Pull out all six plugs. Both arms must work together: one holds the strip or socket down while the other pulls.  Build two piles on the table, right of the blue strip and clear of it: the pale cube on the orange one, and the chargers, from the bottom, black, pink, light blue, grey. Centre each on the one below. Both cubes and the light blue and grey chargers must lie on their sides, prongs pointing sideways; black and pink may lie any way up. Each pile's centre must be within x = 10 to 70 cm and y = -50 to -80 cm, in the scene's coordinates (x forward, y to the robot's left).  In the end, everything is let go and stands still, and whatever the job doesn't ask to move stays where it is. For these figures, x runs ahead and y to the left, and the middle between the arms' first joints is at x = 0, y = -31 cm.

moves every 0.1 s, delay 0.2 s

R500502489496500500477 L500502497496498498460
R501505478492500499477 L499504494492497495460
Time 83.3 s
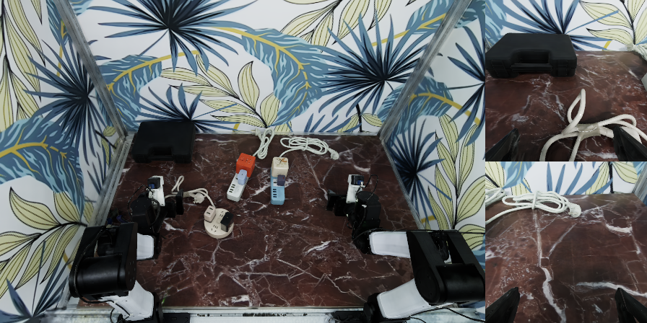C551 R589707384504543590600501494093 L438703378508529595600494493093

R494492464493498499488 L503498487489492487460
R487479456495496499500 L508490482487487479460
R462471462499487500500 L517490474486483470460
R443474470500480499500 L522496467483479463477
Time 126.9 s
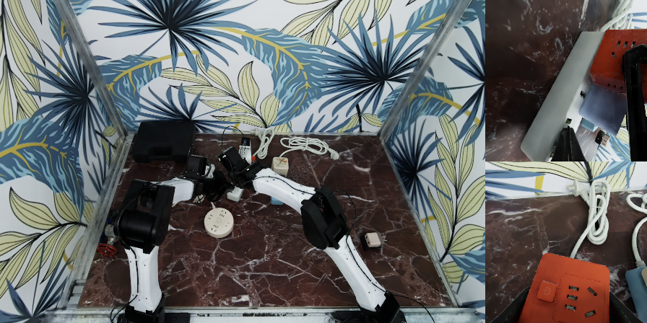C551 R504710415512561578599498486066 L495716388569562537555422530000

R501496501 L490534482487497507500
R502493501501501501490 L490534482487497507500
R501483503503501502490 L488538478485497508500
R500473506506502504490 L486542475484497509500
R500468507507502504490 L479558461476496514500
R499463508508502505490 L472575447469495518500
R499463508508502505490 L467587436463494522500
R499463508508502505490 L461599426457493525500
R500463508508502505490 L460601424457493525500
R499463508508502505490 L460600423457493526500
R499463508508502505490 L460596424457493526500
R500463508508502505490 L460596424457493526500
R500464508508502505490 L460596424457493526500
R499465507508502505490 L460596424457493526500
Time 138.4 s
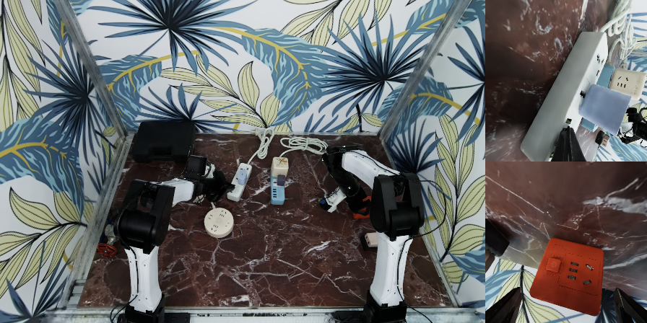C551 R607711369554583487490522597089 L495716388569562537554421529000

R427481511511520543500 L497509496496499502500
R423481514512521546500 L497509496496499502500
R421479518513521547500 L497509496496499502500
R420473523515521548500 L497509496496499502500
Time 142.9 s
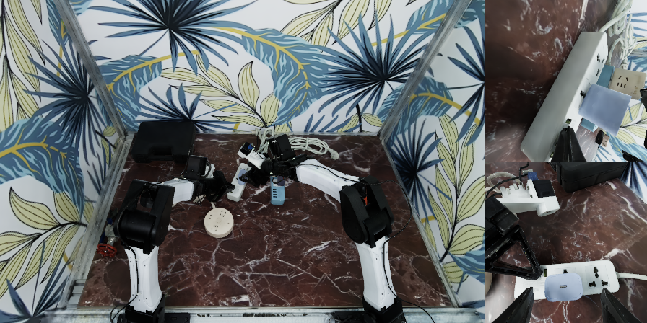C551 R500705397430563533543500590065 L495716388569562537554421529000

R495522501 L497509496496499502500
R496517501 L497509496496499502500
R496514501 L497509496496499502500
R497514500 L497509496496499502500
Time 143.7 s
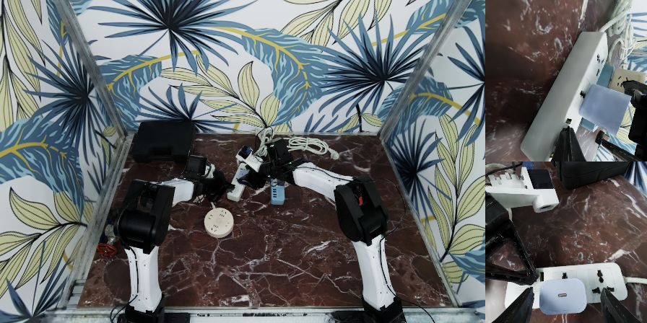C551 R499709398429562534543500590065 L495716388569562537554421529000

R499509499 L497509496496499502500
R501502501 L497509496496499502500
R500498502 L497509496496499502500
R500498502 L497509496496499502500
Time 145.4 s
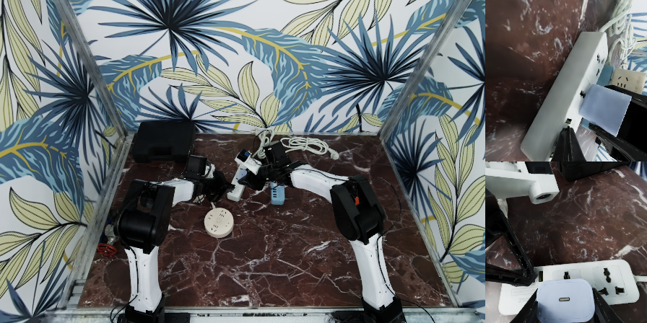C551 R498714397430564533544501590044 L495716388569562537555421529000

R499496500 L490534482487497507500
R499493501502500501490 L490534482487497507500
R497484503504499503490 L488538478485497508500
R495474505506499504490 L486542475483497509500
R494469506507499505490 L479558461476496514500
R493464508508499506490 L472575447469495518500
R493464508508499506490 L467588436463494521500
R493464507508499506490 L462599426457493525500
R493464507508499506490 L461601424457493525500
R493464507508499506490 L460599423457493526500
R493464508508499506490 L460597424457493525500
R493464507508499506490 L460596424457493525500
R493465507508499506490 L460596424457493525500
R493465507508499506490 L460596424457493525500
R492463508508499506490 L460596424457493525500
R492461508509498506490 L460596424457493525500
R491455509510498507490 L460596424457493525500
R490448510511498508490 L460596424457493525500
R489442511512498509490 L463590428460493524500
R488436512514497510490 L465584433462494522500
R488445511513497510490 L477555456475496515500
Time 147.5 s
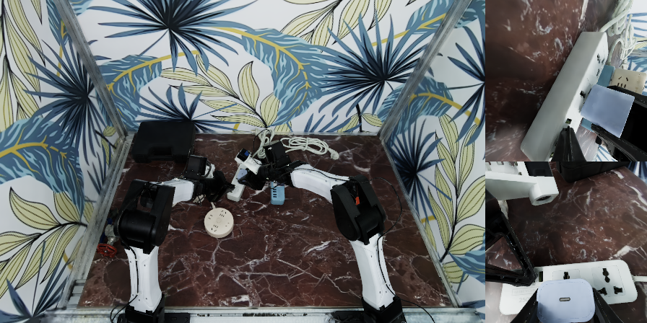C551 R498711398430563534544500590043 L495716388569562537555421529000

R495486501503498503490 L489526478488498507500
R500532494493499496490 L493519488492499504500
R503555493487499492490 L499506498497500501500
R503557493486499492490 L498508496496500501500
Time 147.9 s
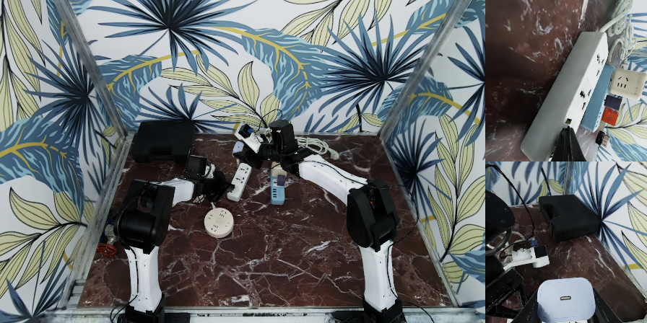C551 R493680404420540545543485589043 L495716388569562538555421529000

R504557493486500492490 L498509496496499502500
R504557493487500492490 L498509496496499502500
R504558494487500492490 L498509496496499502500
R504557494487500492490 L498509496496499502500
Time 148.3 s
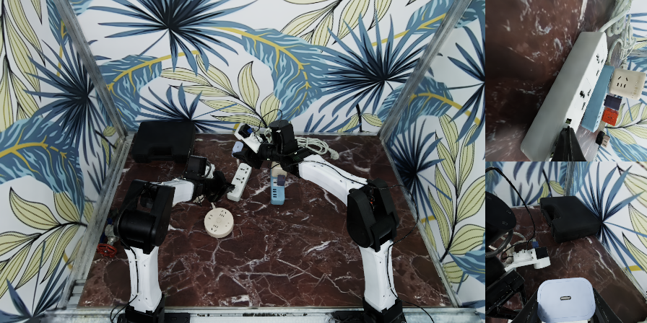C551 R493680404420540545543485589043 L495716389569562538554421529000

R504553494487500492490 L498509496496499502500
R504541494490500494490 L498509496496500502500
R503520496495500497490 L497509496496499502500
R502501499 L498509496496499502500
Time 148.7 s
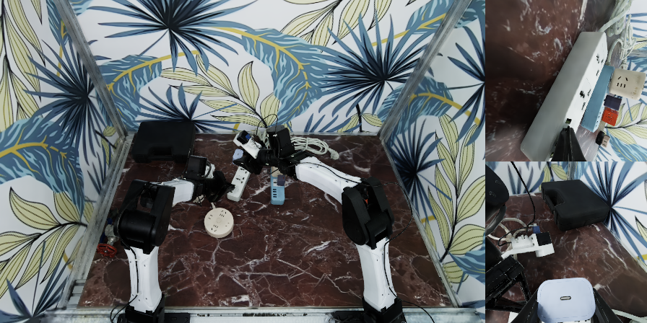C551 R494694402423550539542493591043 L495716389569562538554421529000

R500492502 L498509496496499502500
R500492503 L498509496496500502500
R500492503 L498509496496500502500
R500492503 L498509496496499502500
R499492502 L498509496496499502500
R499492502 L498509496496499502500
R499492502 L498509496496500502500
R500493502 L498509496496500502500
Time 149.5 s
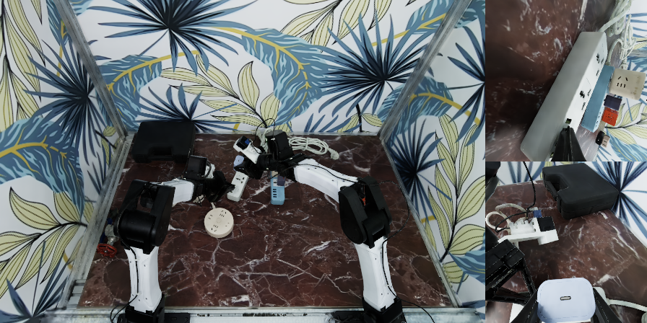C551 R494696401424552538542494591043 L495716389569562538554421529000

R499494501 L498509496496499502500
R499494501 L498509496496499502500
R513503491499499492490 L498505496496500502500
R527511482496497484490 L498502496496500502500
R554512464493496471490 L498491497497500501500
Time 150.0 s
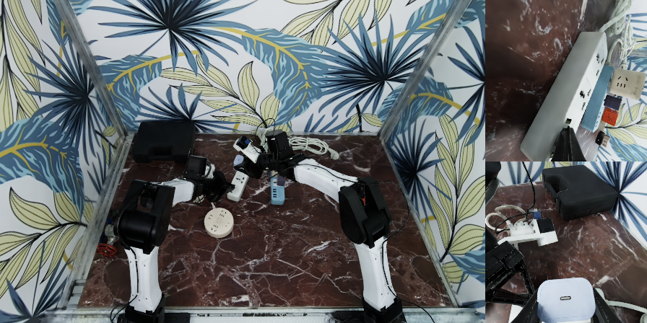C551 R494696401423551539541493591043 L495716389569562538554421529000

R578509452492495462490 L499481498
R594505446491495457490 L499470499499500500500
R599504443491494456490 L500459500501500499500
R599510442490494454490 L500456503504500498500
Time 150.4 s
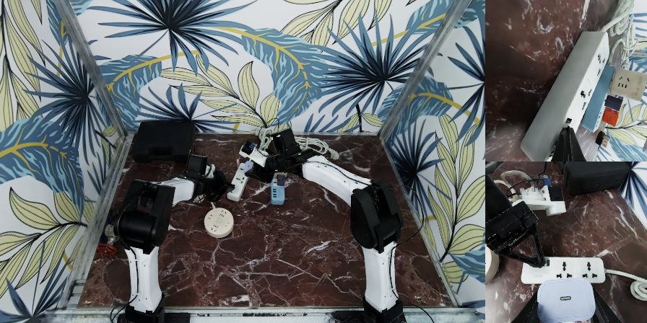C551 R507696393435568534535487593043 L495716388568564536556423531000

R599515440488494453490 L502453508507501497500
R599517440488495452490 L503454513510501495500
R601514441488495452490 L504454517512501494500
R600514442489495453490 L504454518513501494500
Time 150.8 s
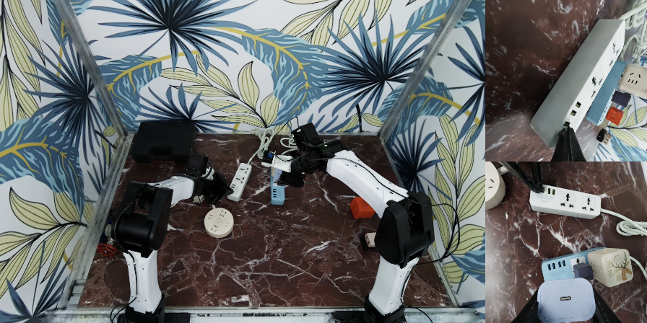C551 R535692381464588531525477594043 L494716384565570531558429538000

R599513445490495454490 L504454519513501494500
R598514446490495454490 L504454519513501494500
R597512448490495454490 L504454519514501494500
R596511449490495454490 L504456518514501494500
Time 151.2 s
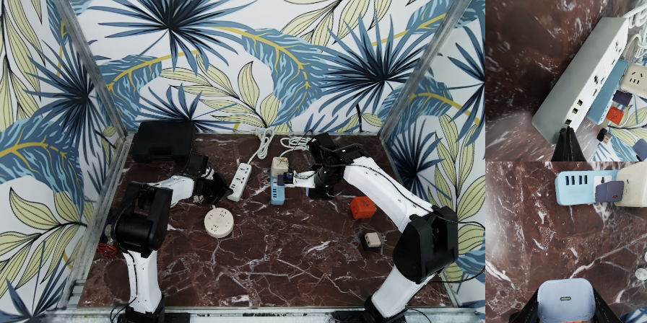C551 R563694367500597526513474596043 L494715383565570530559429539000

R596509449490495453490 L504465515511501494500
R589510452491496457490 L504480510507501496500
R581511456491496461490 L503494505503501497500
R563515465493497470490
